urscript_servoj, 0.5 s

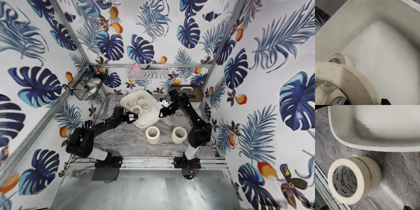R joints 18 96 97 -79 -31 -14, 296 -116 225, 0 55 -83, 58 -68 -45, 71. L joints -16 84 42 3 34 64, 344 111 127, 48 -71 -52, -82 -15 -55, 26. Camera -152 -79 891, 64 1 -77, 1 -100 0
servoj([0.3214, 1.6822, 1.6886, -1.3708, -0.5454, -0.2486]) # right
rq_move(62) # right
servoj([-0.2713, 1.4724, 0.7406, 0.0564, 0.6015, 1.1239]) # left
rq_move(183) # left

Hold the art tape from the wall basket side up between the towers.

servoj([0.4587, 1.8826, 1.9306, -1.3972, -0.7086, -0.1485]) # right
rq_move(59) # right
servoj([-0.2233, 1.1986, 0.5120, 0.1390, 0.8198, 1.3126]) # left
rq_move(255) # left
